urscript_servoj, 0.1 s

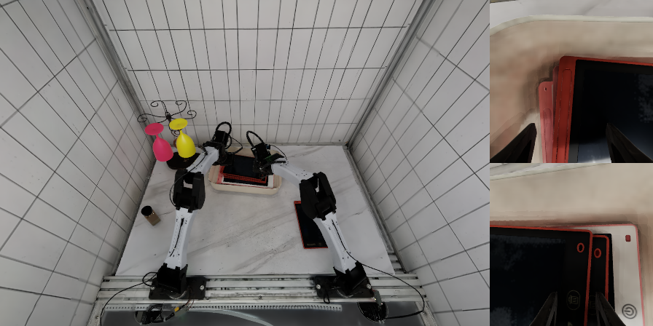R joints 30 143 119 -35 15 36, 539 -36 42, 56 3 -83, -13 -98 -12, 37. L joints -14 147 131 -47 -1 -9, 582 158 43, 42 -11 -90, -13 -99 6, 67. Camera -119 51 892, 63 0 -77, -1 -100 -1
servoj([0.5313, 2.4984, 2.0854, -0.6161, 0.2656, 0.6315]) # right
rq_move(154) # right
servoj([-0.2497, 2.5690, 2.2783, -0.8271, -0.0165, -0.1521]) # left
rq_move(70) # left

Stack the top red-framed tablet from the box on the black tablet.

servoj([0.5554, 2.5279, 2.0944, -0.6147, 0.1675, 0.6441]) # right
servoj([-0.2866, 2.5938, 2.2584, -0.8391, 0.0497, -0.1760]) # left
